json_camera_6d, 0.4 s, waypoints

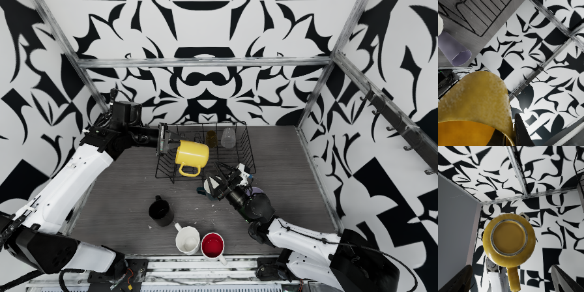R -19 82 592, -66 -72 22, -34 55 76, 87. L -109 -16 583, 92 8 38, 14 -98 -12, 7. Camera 802, 1 -62 -78
{"right": {"position": [-0.019, 0.082, 0.592], "rotation": [0.665, -0.434, 0.608, -0.342, 0.548, 0.764], "gripper": 0.087}, "left": {"position": [-0.109, -0.016, 0.583], "rotation": [-0.362, -0.159, 0.918, 0.135, -0.984, -0.117], "gripper": 0.007}}

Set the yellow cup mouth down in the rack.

{"right": {"position": [-0.035, 0.069, 0.586], "rotation": [0.646, -0.389, 0.657, -0.344, 0.620, 0.705], "gripper": 0.095}, "left": {"position": [-0.109, -0.015, 0.586], "rotation": [-0.371, -0.154, 0.916, 0.139, -0.984, -0.109], "gripper": 0.000}}
